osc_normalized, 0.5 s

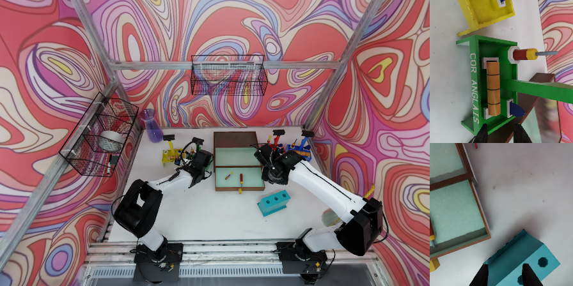R 265 -203 174, 35 -23 -91, -34 -94 10, 31. L 396 147 106, 75 8 -65, 65 -26 71, 21. Camera -122 58 885, 64 0 -77, -1 -100 -1

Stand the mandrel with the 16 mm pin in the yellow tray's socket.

[0.171, 0.242, -0.179, 0.089, 0.176, 0.111, 0.34, 0.000, 0.000, 0.000, 0.000, 0.000, 0.000, 0.54]
